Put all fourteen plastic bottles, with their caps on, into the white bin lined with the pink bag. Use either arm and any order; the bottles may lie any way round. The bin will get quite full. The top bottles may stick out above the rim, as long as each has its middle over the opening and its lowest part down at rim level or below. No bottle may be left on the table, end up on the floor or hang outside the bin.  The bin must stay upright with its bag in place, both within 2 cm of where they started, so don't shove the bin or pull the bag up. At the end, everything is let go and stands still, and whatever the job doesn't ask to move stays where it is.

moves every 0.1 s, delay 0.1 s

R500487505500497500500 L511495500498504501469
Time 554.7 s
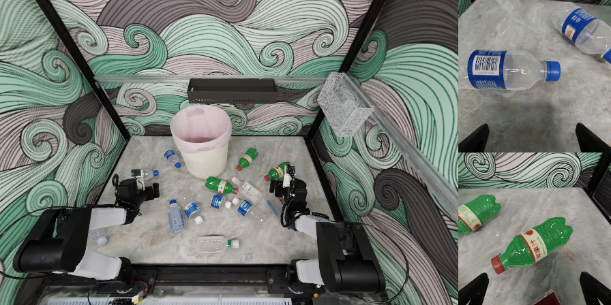C550 R559679363502542591600499498095 L397692360489559580599498515094

R499474509500494500500 L523490500496508503469
R499459513501491500500 L533483500496513504484
R497450512502488500500 L537473503497515505500
R495456508500487501500 L534470505498514505500
R493463504498487501500 L535472502497515506500
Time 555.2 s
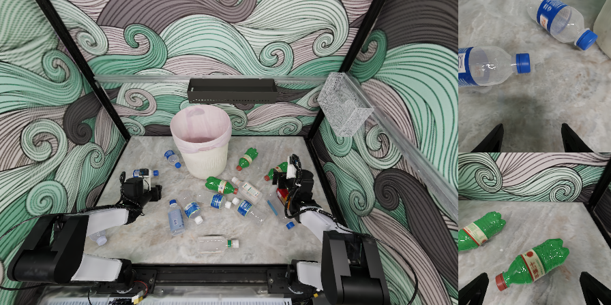C550 R560664369495538592600499506095 L409689358498564577600501501064

R492466501496486501500 L536475497495515506500
R493462500496486501500 L536475495495515506500
R494472498497489500500 L524479497497511505500
R493471496498489501500 L523479496497511505500
R492471494497488501500 L526480493496512505500
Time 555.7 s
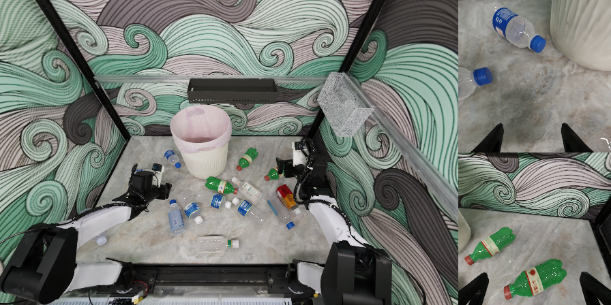C550 R560651372483540590598499518095 L421684356507569572599506484064

R494460495498487501500 L535474493496515506500
R494465496500490501500 L526475497499511504500
R492467494500489501500 L524478494499511504500
R492470491498489501500 L525482489497511505500
R494460492498488501500 L532480487496514506500
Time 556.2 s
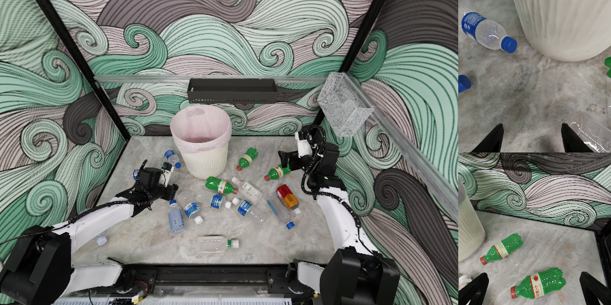C550 R559637372474540588596500529095 L432680352514575564595509469064

R495469494499490501500 L524479493499511504500
R493474493498489502500 L521482492499510504500
R492480491495488502500 L522486487497511505500
R493471492496487502500 L530485484496514506500
R494476492497490502500 L522484491499511504500
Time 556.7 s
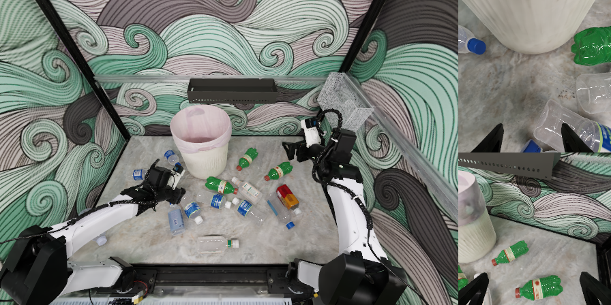C550 R559620371465538585592499539095 L443677347521580557588511453064

R492476490498489502500 L521487490498510505500
R492477489496488503500 L522492486496511506500
R493469489497487503500 L529491483495514507500
R493464487498487503500 L533491480494516508500
R490466484498486504500 L533493476493516508500
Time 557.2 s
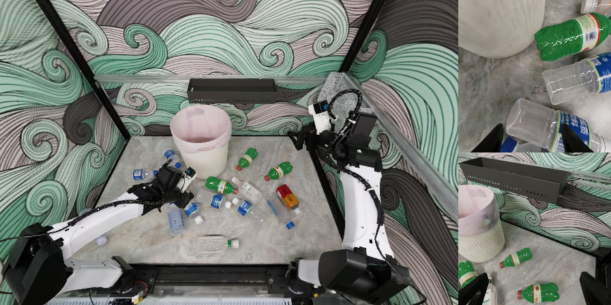C550 R559604370456535582587497548095 L454675341525584549578512439064

R490477485497487504500 L527494478494514507500
R491493489495490504500 L526495476494515508500
R492505491494493504500 L527495475494515508500
R494510494494495504500 L527495477494515507500
R496507496496497503500 L528495475494515507500
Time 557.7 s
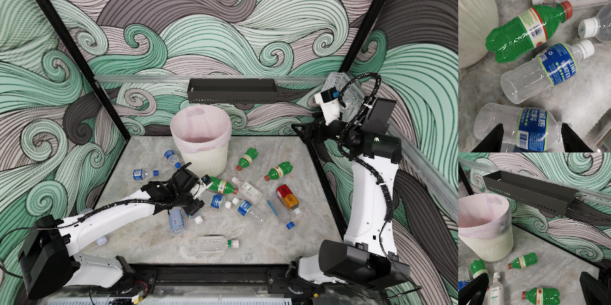C550 R557597367448535578583498556095 L467674331526589537563513424064

R497505497497497503500 L528495473493515508500
R497504498497498502500 L526495474494515507500
R498504498498498502500 L526495472494515507500
R499502499 L525495470493516508500
L524495471494515508500
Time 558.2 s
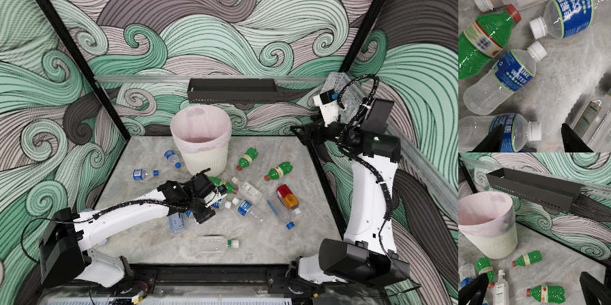C550 R557598366446536576582501558095 L478674322525594525547511412064

L526496469493516508500
L524497467493516508500
L523497469493515508500
L522497467493516508500
L519497468494515507500
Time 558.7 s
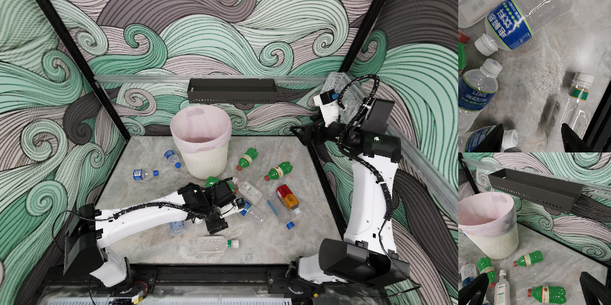C550 R556598366445536576581501558095 L491673310521597514528508404064

L517498470494514507500
L512498475495511506500
L509498480496509506500
L506498483496508505500
L505497484497507505500
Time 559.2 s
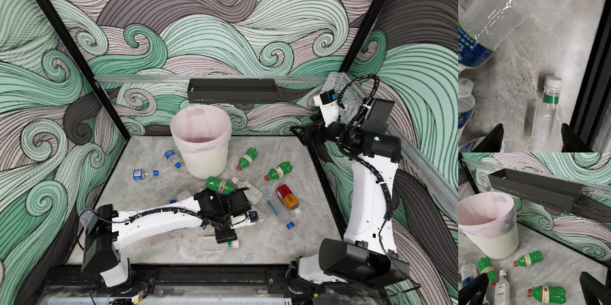C550 R556598366445536576581501558095 L498674302518598507515504401064

L504497486497507504500
L503497487497506504500
L503498488497506504500
L503498489497505504500
L504498488497506503500
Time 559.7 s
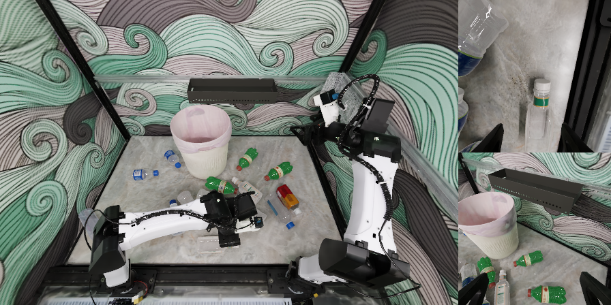C550 R556598366445536576581501558095 L500674299516599504509503400064

L502498490498505503500
L500497492498504503500
L499497494499503503500
L499497496499502502500
L498498496499502502500
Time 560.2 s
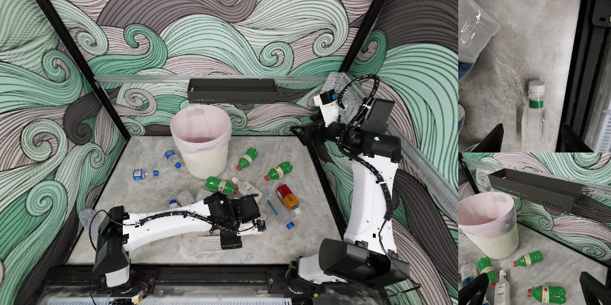C550 R556598366445536576581501558095 L501674297515599503507502400064

L498498496499502502500
L499498496
L499498497
hold
hold
